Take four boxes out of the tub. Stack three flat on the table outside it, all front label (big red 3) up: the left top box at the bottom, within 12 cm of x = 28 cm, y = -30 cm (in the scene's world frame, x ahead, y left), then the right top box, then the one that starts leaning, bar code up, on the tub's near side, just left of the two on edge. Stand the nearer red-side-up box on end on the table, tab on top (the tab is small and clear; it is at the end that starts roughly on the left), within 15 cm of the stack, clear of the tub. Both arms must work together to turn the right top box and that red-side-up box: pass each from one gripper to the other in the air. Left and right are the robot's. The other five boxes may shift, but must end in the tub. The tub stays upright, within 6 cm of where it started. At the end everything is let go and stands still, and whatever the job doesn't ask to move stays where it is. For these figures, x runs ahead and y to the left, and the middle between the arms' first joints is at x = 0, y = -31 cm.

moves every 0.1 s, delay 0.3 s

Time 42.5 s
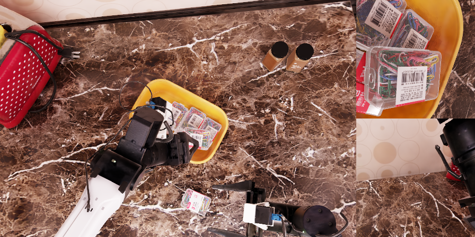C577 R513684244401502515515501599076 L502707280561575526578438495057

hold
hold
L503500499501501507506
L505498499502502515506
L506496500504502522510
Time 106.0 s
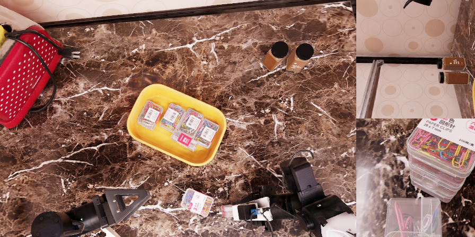C577 R532726241423563491488500599025 L481688251593502536498600498082

R504511497
R504509496
R504509495
R504509495
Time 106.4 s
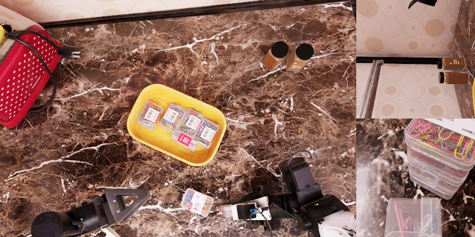C577 R532728241423563491488499599025 L481688251593502536498600498082

R504509495
R503507496
R502504498
R501502499
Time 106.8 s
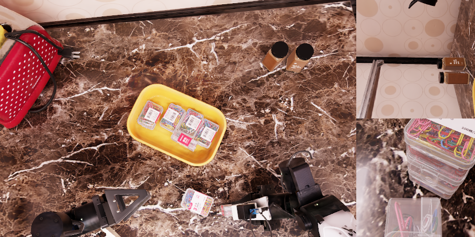C577 R532729240423564491488500599025 L481688251593502536498600498082

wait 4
R501503500
R501506500
R500507500
R500507500
R500506501
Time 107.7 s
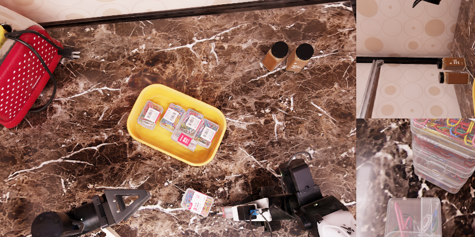C577 R533731240423564490488501599024 L481688251593502536498600498082

R500500500500500500490
R500500500500500500490
hold
hold
